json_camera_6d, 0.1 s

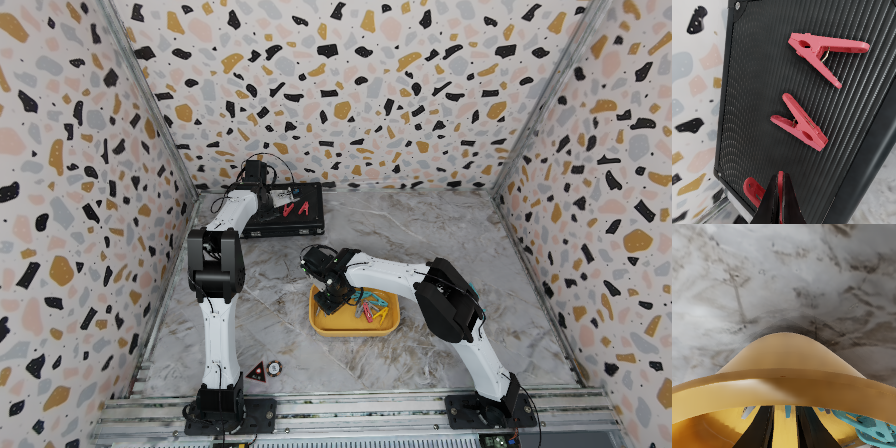R -12 236 922, -11 57 81, 74 -50 45, 16. L -206 -58 1046, 9 8 99, 31 94 -10, 4. Camera 879, 2 -64 -77
{"right": {"position": [-0.012, 0.236, 0.922], "rotation": [-0.665, -0.650, 0.368, 0.739, -0.498, 0.453], "gripper": 0.016}, "left": {"position": [-0.206, -0.058, 1.046], "rotation": [0.946, -0.318, -0.065, 0.310, 0.945, -0.104], "gripper": 0.004}}

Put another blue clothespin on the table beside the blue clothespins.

{"right": {"position": [-0.010, 0.240, 0.926], "rotation": [-0.673, -0.636, 0.377, 0.733, -0.508, 0.452], "gripper": 0.017}, "left": {"position": [-0.206, -0.044, 1.056], "rotation": [0.948, -0.314, -0.053, 0.305, 0.943, -0.129], "gripper": 0.000}}
